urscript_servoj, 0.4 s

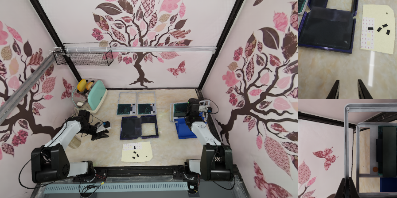R joints -3 75 43 9 20 87, 401 -380 209, 84 -39 -38, -42 -4 -91, 5. L joints 7 77 49 -59 38 85, 222 224 111, 10 -60 -79, -98 -18 1, 28. Camera -127 -62 892, 64 0 -77, -2 -100 -1
servoj([-0.0498, 1.3091, 0.7559, 0.1489, 0.3474, 1.5184]) # right
rq_move(242) # right
servoj([0.1191, 1.3470, 0.8505, -1.0371, 0.6558, 1.4833]) # left
rq_move(177) # left

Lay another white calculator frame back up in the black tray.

servoj([0.0666, 1.3101, 1.0720, -0.1597, 0.3980, 1.4911]) # right
rq_move(255) # right
rq_move(176) # left
